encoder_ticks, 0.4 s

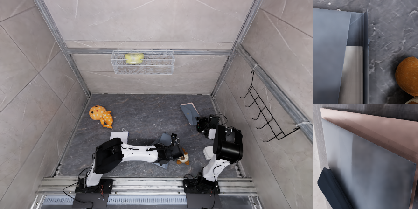R joints -16 100 38 24 -26 73, 419 -355 50, 80 22 -57, -56 -10 -82, 54. L joints -75 119 80 -23 -24 -49, 190 -151 51, 50 -32 -80, -38 -92 13, 1. Camera -141 -40 894, 65 -1 -76, 0 -100 1
1864,3191,2483,2319,1753,2883,54,1193,3397,2958,1787,1772,1490,1

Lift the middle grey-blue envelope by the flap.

1885,3183,2550,2170,1793,2847,55,1189,3432,2998,1760,1782,1487,0
